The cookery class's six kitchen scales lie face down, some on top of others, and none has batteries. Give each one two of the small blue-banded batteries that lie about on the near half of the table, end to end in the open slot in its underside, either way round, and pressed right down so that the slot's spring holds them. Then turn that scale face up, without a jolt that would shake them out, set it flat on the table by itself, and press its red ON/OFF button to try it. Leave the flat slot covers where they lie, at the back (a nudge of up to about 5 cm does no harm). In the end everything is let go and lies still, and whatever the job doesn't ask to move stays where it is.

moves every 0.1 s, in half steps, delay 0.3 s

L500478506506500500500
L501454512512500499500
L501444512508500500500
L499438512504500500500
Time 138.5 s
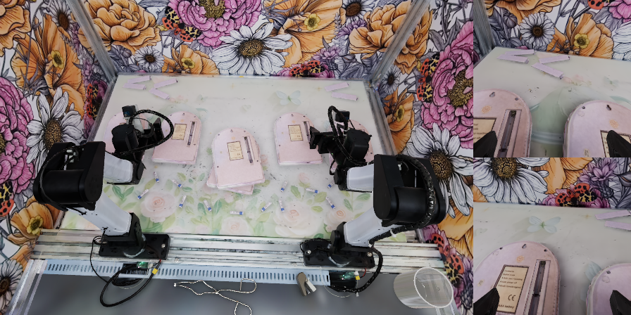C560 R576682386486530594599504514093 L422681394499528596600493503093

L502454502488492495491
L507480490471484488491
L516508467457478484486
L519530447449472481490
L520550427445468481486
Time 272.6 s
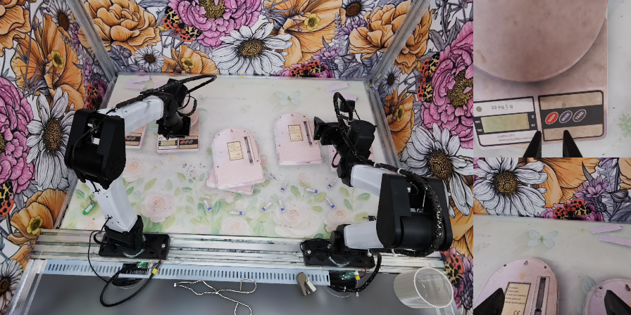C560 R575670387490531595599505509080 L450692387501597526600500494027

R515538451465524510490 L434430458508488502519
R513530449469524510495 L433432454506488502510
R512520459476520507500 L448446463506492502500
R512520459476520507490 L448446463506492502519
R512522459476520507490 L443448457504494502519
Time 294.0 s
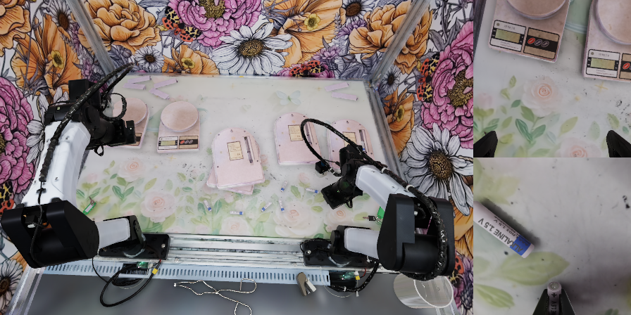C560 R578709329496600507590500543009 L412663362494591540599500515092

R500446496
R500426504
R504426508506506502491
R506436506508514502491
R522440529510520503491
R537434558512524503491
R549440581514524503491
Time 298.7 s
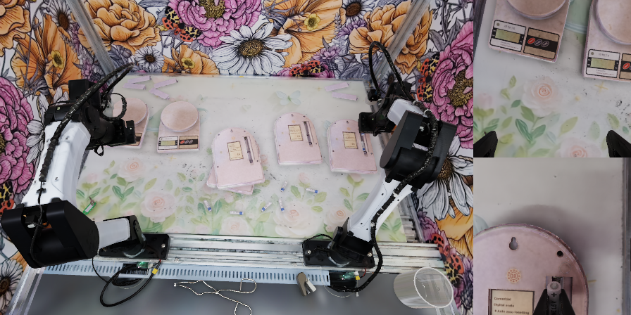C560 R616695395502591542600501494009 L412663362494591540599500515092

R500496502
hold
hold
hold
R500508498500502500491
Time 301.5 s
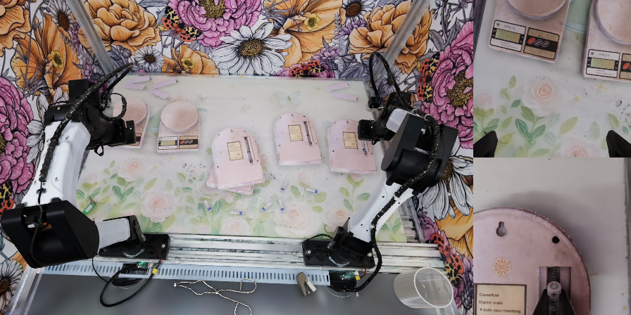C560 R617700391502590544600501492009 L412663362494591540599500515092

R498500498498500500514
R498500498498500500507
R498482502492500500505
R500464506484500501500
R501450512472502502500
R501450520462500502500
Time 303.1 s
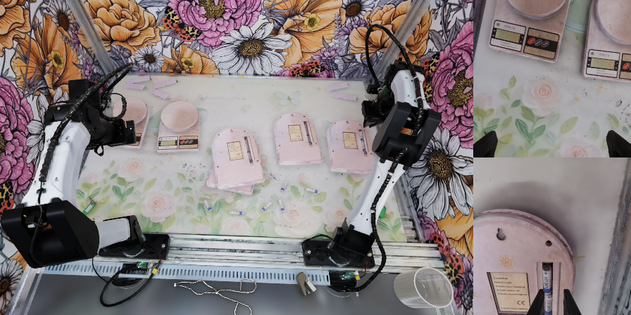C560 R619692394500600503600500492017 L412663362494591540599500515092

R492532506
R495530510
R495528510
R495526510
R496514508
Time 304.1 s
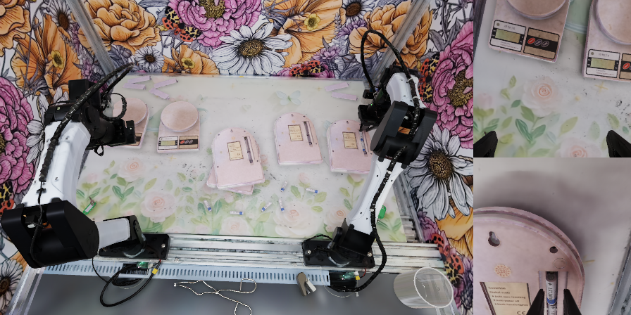C560 R617697393499600499600501491017 L412663362494591540599500515092

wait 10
R500504498500500500490
R498512498500500500490
R498520498
R498526496
R495538488496500502500
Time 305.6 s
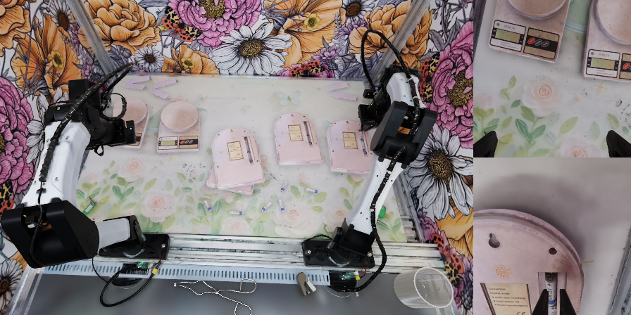C560 R618697394499600500600501491007 L412663362494591540599500515092

R493546484492500502500
R493536486492500502500
R493540478488500505500
R490548472484500505500
R488554469482500507500
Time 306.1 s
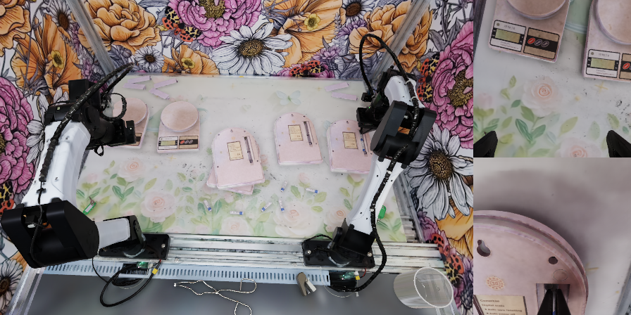C560 R617700393499600499600501491004 L412663362494591540599500515092

R486560465480500507500
R486558465480500507500
R486564461478500507500
R484568457476500509500
R483572453474500509500
R481576449472500510500
R481578449472500510500
R481578449472500510500
R483578451472500510500
R483578451472500510500
R483578451472500510500
R483578451472500510500
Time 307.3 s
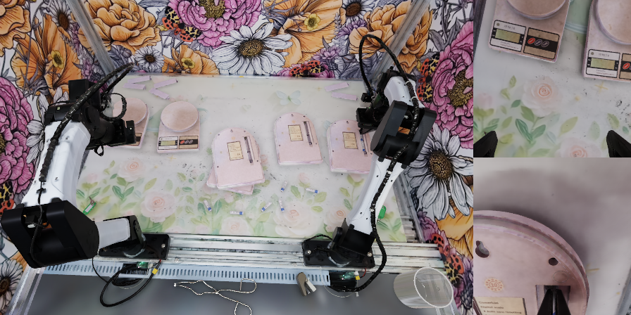C560 R617701393499600500600501491004 L412663362494591540599500515092

R483578451472500510500
R483578451472500510500
R483578451472500510500
R486556463480500507500
R491532476488500505500
R495512486496500502500
R498490498502500500500
R498470496
R498448496
R500430496
R500424496
R495444486504488494509
R493460480509474485509
R490468470513464479512
R493458476521456475508
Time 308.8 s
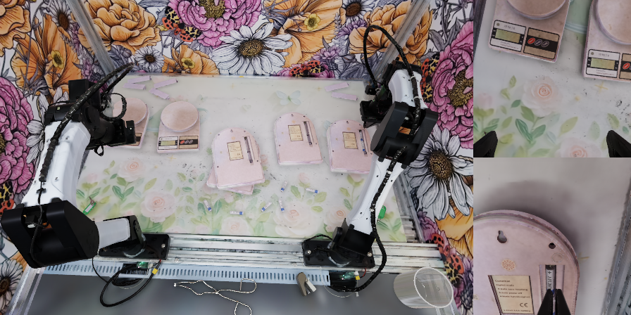C560 R618692395500600502600500491006 L412663362494591540599500515092

R497450478528454470512
R499450476530454470508
R498458470530452468512
R498460472530452468508
R496466470530452468512
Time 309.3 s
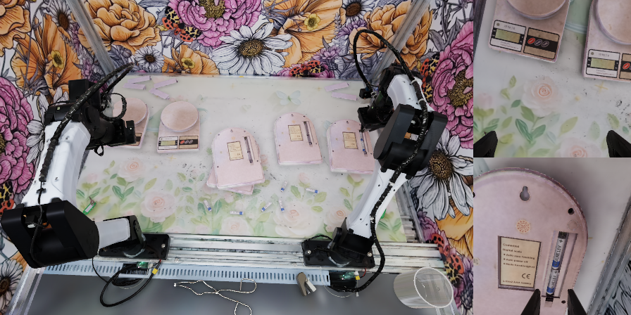C560 R614688385508599507599491511025 L412663362494591540599500515092

R494468472530452468508
R494470470530452468512
R492472470530452468508
R492474470530450468512
R492476468530452468508
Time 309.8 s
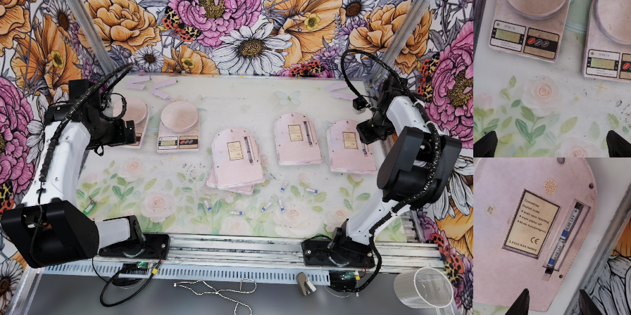C560 R611684374518596524590475535043 L412663362494591540599500515092

R492480466530452468512
R488484467530452470508
R488490469530450470512
R486496469530450470508
R484504473530450470512
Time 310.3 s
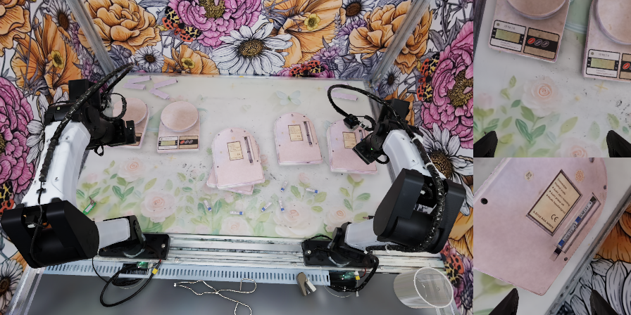C560 R608682363524588542572455553062 L412663362494591540599500515092

R485510475530448472509
R485518483530448472512
R485524489530446470508
R486524503530446468509
R487520511532444468506
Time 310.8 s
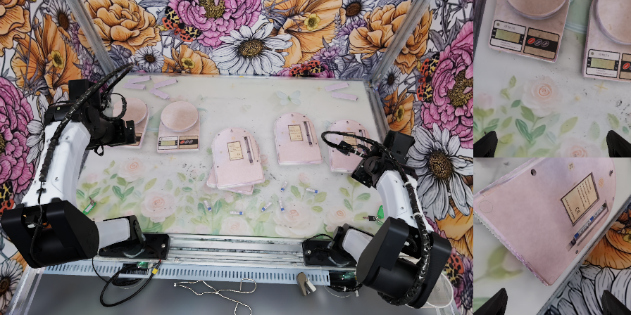C560 R605686352522578558549439563081 L412663362494591540599500515092

R491500521529456474500
R493490522531456474500
R493488524530454472500
R491498523529464478500
R489502525525474483500
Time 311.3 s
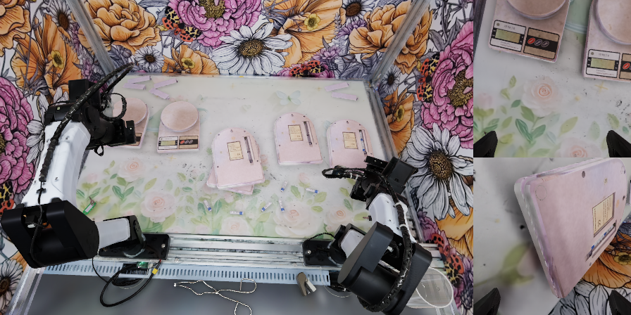C560 R604694348515569571525428565092 L412663362494591540599500515092

R492494529523482487500
R496490528523488489500
R498490528524490491500
R495492526522492493500
R495490522520494495500
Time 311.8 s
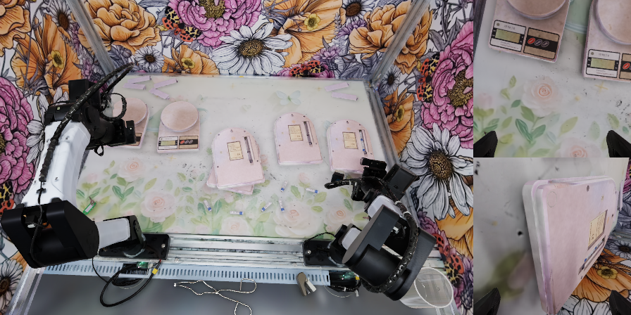C560 R604697351509561579511421560092 L412663362494591540599500515092

R495484518518496495500
R495484512516496495500
R492486508512496497500
R492492502508496500500
R490494501506496502500
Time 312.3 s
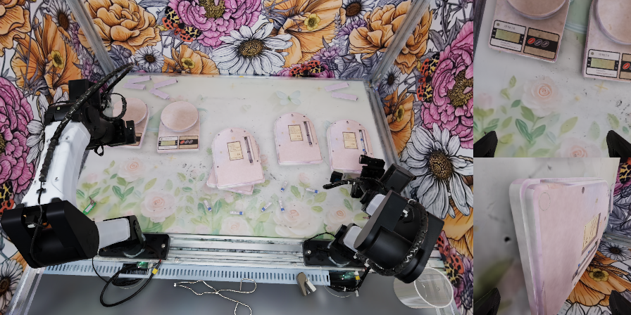C560 R604697354509556583507417555092 L412663362494591540599500515092

R490496501506496502500
R492496500506498502500
R496496500
R498494502
R500496502
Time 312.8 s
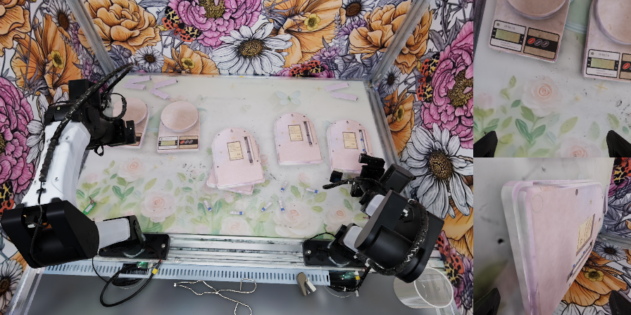C560 R604697355509554584506416553092 L412663362494591540599500515092

hold
hold
hold
hold
R502498506500500498500
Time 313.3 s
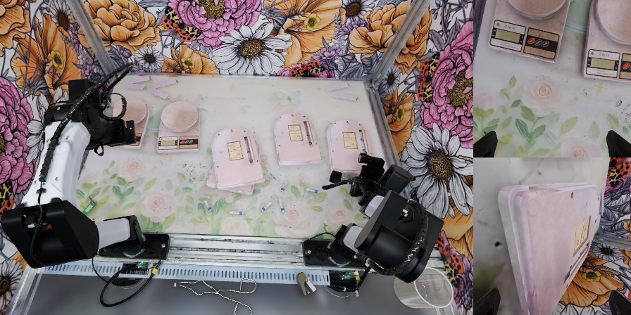C560 R603696355508552585506414551092 L412663362494591540599500515092

R503496514
R505496518504500498500
R507496522506502498500
R513494523510504495500
R513492523512504495500
R513494523512504493500
R513498521512504495500
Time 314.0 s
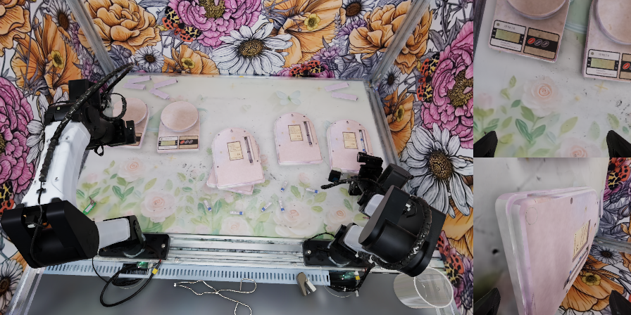C560 R603696357507551586506414551092 L412663362494591540599500515092

R511498521512504495500
R513498521512504495500
R511494521514504495500
R511494519512504495500
R509494518510504495500
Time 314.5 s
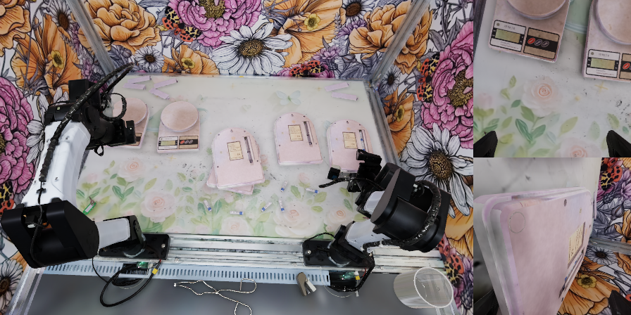C560 R603697361506546589505411546092 L412663362494591540599500515092

R509496516510504495500
R511498511506506496500
R510498507504506496500
R510496505502506496500
R510498503500506498500
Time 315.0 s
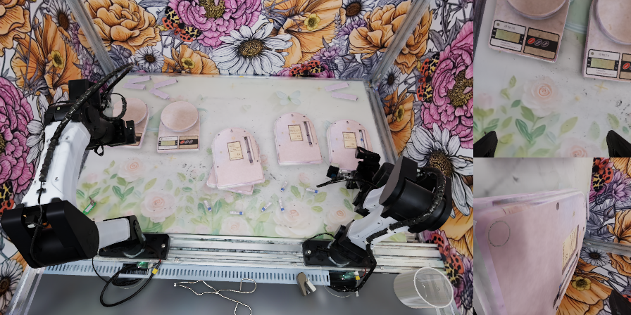C560 R603698364506541591505409541092 L412663362494591540599500515092

R510498501500506498460
R510496501502504498460
R508494500502504498460
R506490498502502498460
R508484498502502498460
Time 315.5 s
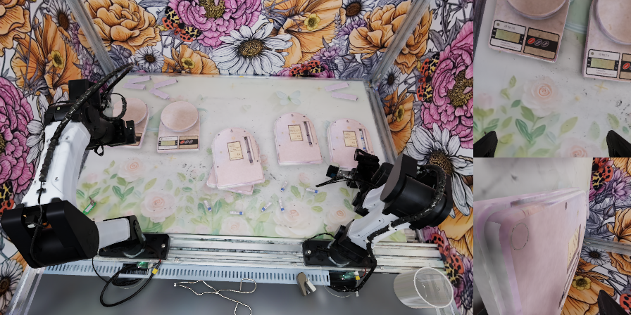C560 R603698364508541591505409540053 L412663362494591540599500515092

R506478498502502498472
R504486494492502502476
R500494492484504509479
R502478498482504509480
R504458508484504509480
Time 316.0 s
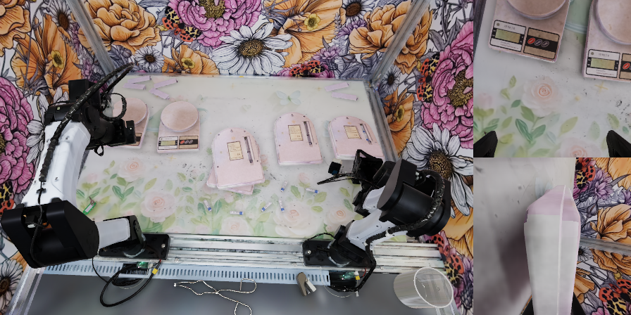C560 R604690365509532594500405533021 L412663362494591540599500515092

R505434516488502507480
R505414520492502504490
R505398520
R507380522
R508400528514498495490
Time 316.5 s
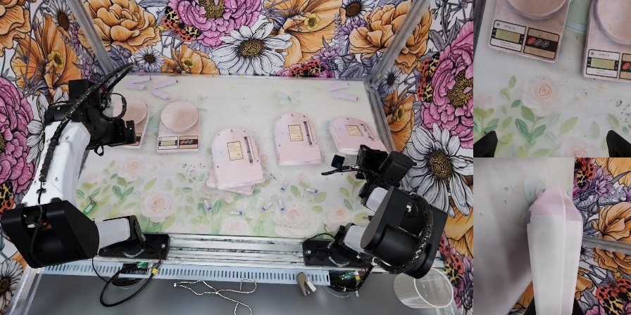C560 R604683366509540591505408540020 L412663362494591540599500515092

R506424532522496495490
R505470550528494494490
R504490570534492492490
R504486570537492490490
R505466562539494486490
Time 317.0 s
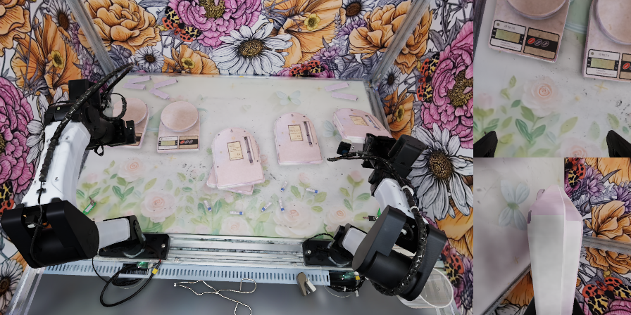C560 R605673369508542590507409542020 L412663362494591540599500515092

R511440557539496484490
R510438543535506510490
R510434533532516538490
R512428527532528574490
R511432523532536602490
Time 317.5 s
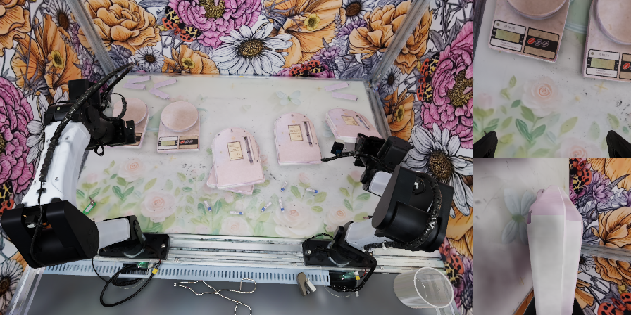C560 R604683377504540592510409539020 L412663362494591540599500515092

R511438521529542627490
R509440520528546641490
R509444520528548649490
R507452518525548655490
R505456516523546657490
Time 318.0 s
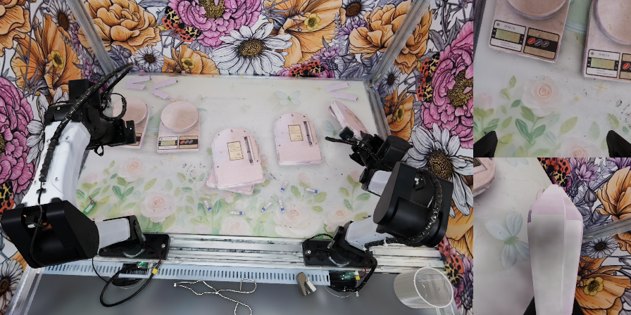C560 R604681378505536593563427525020 L412663362494591540599500515092

R505460514523546659490
R503460514521546661490
R503460514521546661490
R503460514521544657490
R503458514523542651490
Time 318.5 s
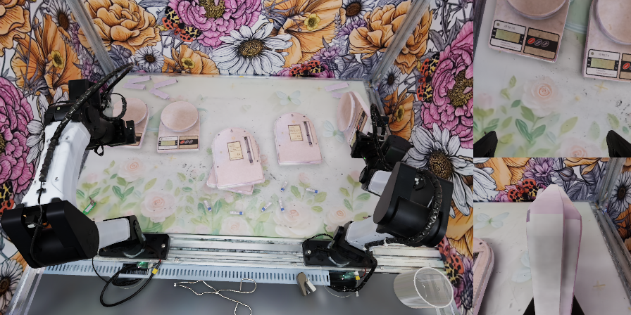C560 R605680379505534594599510491020 L412663362494591540599500515092

R505452516524540635490
R505450518525536623490
R505450518524530601490
R505450518523524583490
R505464518523516551490
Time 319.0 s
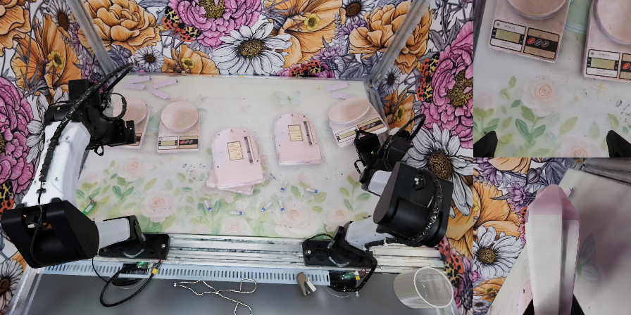C560 R604681378504535593535587466020 L412663362494591540599500515092

R505480518522508527490
R505492518520502507490
R505490518522500497490
R507464522527498488490
R507466520525498487490
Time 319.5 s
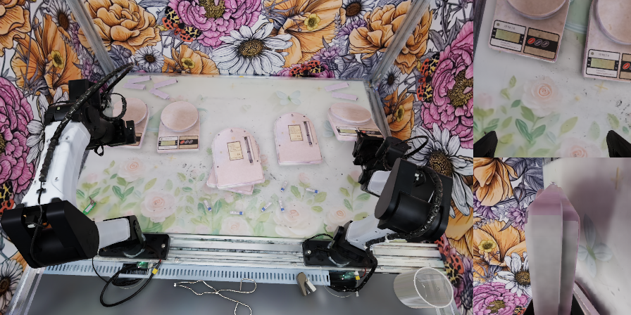C560 R604687378503538592493592462020 L412663362494591540599500515092

R507472518521498487490
R507476516521498487490
R505476514519498489490
R505478512517498489490
R505480512515498489490
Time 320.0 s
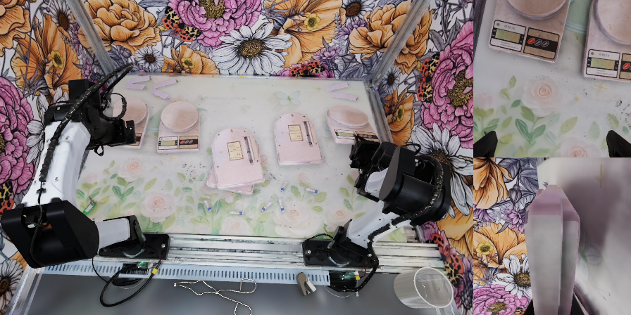C560 R604689379504534594493594466020 L412663362494591540599500515092

R505484512513498489490
R505488510514498491490
R505490510512498491490
R504488508510498491490
R502486506510498493490
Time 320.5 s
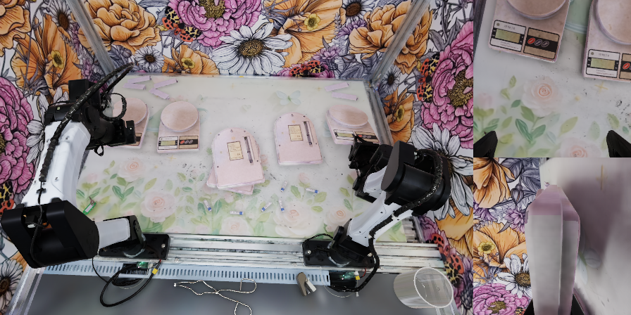C560 R604691379504531595494595469020 L412663362494591540599500515092

R504484506508498494490
R504484506508498494490
R502484506508498494490
R502484506508498494490
R502484506508498494490
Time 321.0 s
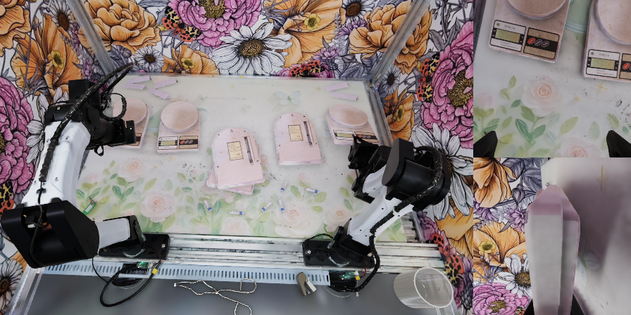C560 R604691380504530595494595470020 L412663362494591540599500515092

R502484506508498494490
R502484506508498494490
R502484506506498494490
R502484506506498494490
R502484506506498496490
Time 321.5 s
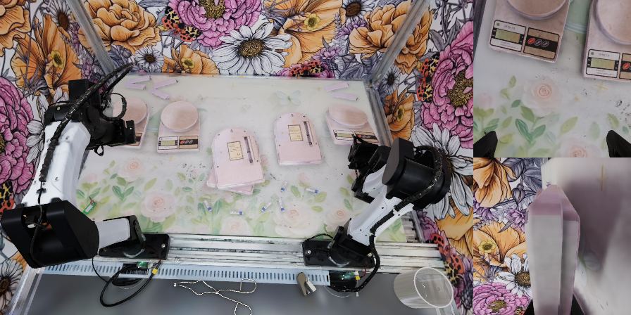C560 R604692380504530595495595471020 L412663362494591540599500515092

R502484504506500496490
R502484506506500496490
R504486504506502498490
R504488504
R504490504
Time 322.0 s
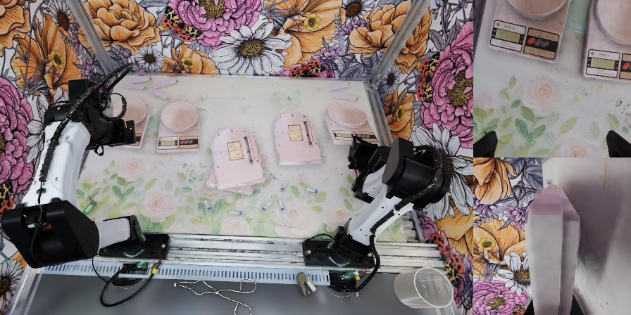C560 R604691380503529596496596471020 L412663362494591540599500515092

R504494502
R504496502
R504496502
R502496502
R504496502
